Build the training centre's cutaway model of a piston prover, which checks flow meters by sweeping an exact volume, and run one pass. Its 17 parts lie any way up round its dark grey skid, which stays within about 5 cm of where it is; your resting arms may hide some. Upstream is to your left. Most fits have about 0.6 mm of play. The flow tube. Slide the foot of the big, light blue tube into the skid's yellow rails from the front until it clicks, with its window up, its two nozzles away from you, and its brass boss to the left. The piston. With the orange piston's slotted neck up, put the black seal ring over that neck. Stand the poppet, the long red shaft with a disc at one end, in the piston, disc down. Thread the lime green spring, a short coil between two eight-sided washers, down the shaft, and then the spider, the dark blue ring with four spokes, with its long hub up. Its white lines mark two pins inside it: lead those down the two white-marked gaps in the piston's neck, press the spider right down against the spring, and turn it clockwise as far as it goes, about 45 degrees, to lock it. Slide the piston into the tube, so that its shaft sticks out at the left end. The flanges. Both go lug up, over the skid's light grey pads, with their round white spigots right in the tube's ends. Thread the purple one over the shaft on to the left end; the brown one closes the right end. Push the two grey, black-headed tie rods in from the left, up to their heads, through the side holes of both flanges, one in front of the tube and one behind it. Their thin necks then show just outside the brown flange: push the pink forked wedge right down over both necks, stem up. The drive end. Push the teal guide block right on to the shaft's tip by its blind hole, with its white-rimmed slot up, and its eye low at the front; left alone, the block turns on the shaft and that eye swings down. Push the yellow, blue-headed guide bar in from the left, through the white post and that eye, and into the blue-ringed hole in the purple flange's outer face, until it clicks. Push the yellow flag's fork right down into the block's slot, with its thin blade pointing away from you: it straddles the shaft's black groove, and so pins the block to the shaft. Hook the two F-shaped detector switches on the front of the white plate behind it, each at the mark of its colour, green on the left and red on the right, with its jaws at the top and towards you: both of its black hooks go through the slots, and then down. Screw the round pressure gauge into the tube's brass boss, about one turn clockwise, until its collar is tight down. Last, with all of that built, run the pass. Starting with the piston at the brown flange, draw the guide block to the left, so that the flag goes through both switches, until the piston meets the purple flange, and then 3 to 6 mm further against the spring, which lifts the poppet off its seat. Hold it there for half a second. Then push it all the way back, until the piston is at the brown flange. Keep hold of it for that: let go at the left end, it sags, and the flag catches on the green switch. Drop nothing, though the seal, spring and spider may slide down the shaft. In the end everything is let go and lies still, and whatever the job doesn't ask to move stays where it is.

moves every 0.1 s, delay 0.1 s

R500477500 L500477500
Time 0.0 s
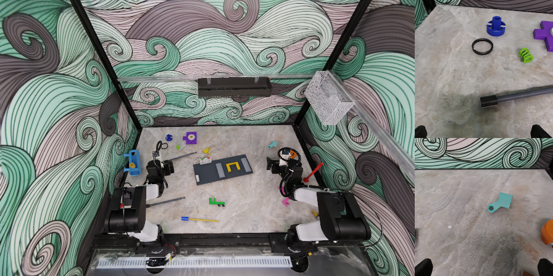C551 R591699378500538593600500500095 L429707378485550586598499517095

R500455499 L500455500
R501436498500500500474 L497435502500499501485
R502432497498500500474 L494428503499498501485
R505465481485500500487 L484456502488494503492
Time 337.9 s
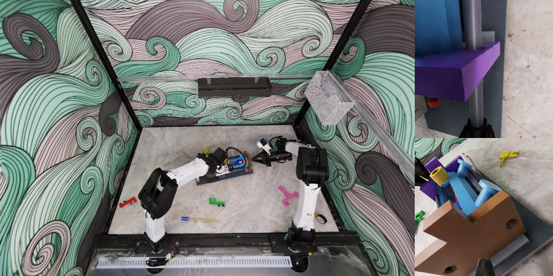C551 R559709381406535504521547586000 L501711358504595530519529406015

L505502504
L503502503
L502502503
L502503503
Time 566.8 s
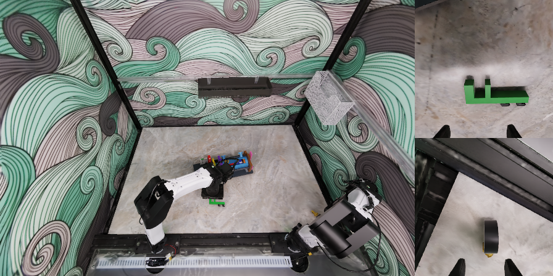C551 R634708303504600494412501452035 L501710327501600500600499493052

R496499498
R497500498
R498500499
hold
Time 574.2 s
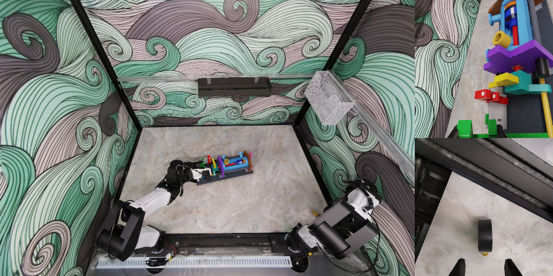C551 R633708302502600494412499453035 L490689363567533567519579441032

L510480507534529496490
L509481505534528496490
L509481505535528496490
L509480507536528496490
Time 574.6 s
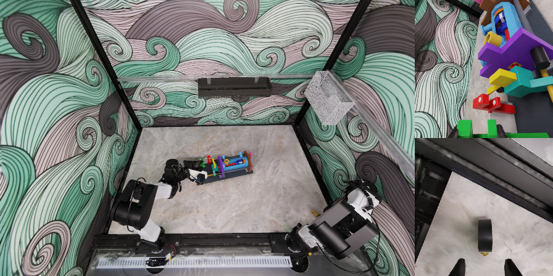C551 R633708302502600494412499453035 L490696368581521554508589454032

L507482507536527497490
L505485505535526497490
L504484499528520498490
L504488497525518498490
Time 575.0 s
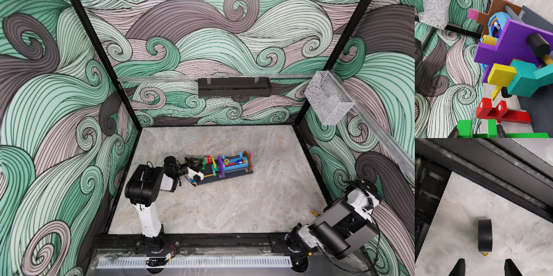C551 R633708302502600494412499453035 L491698372591509541502596473032

L503490496523517499490
L501494500520515499490
L499497499517512499490
L500497498515511499490
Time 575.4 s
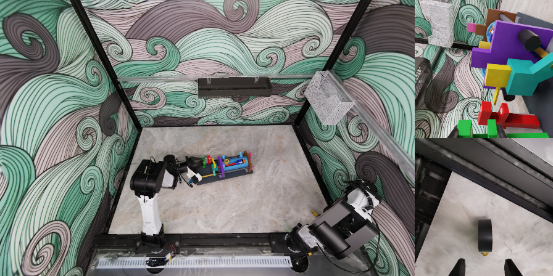C551 R633708302502600494412499453035 L491699373595504531500599485032

L500497497514510499490
L499498499513509499490
L498499499512508499490
L498499499511507500490
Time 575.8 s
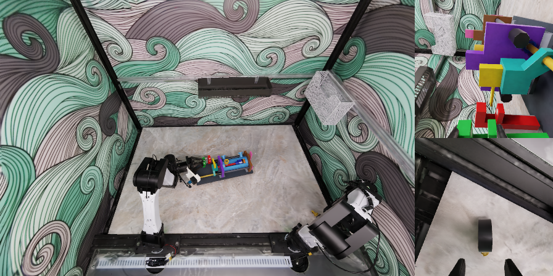C551 R633708302502600494412499453035 L492701373596502526500600491032

L499497498509506500490
L499494497508505500490
L499494497507504499490
L499495498506504499490
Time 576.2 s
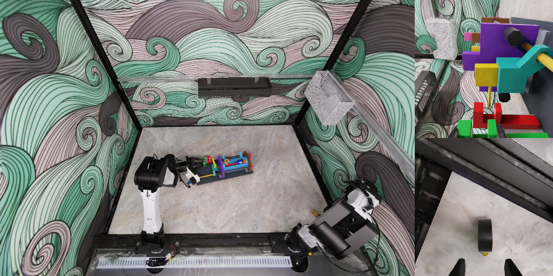C551 R633708302502600494412499453035 L492701373597502524499600495032

L498495498506504499490
L498496499504503500490
L499497499503502500490
L500498499
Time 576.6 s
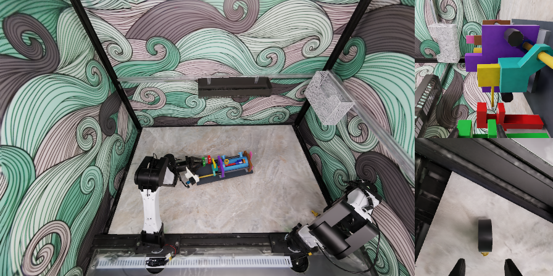C551 R633708302502600494412499453035 L491700373598500521500600499032

hold
hold
hold
hold
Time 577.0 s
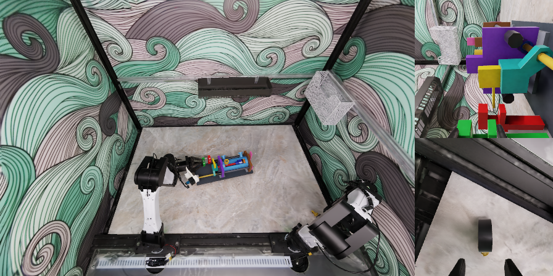C551 R633708302502600494412499453035 L491700373598500520500600500032

L499502502499499500490
L498504503
L497505503499498501490
L497506504
L498506504
L499506504497499500490
L499506503497499500490
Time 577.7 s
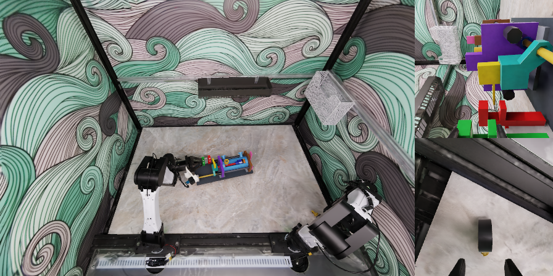C551 R633708302502600494412499453035 L491700374598500521499600503032

L499506502496499500490
L499505501496499500490
L499504501497499500490
L499504501497499500490
L500504501497499500490
L500503500497499500490
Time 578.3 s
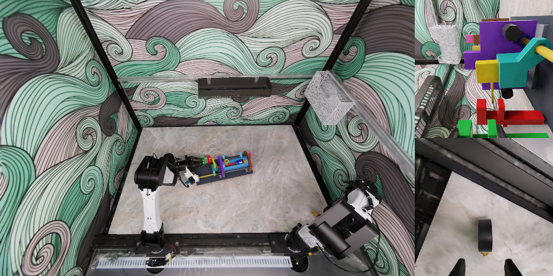C551 R633708302502600494412499453035 L491701374598500521499600502032

L500502500
hold
hold
hold
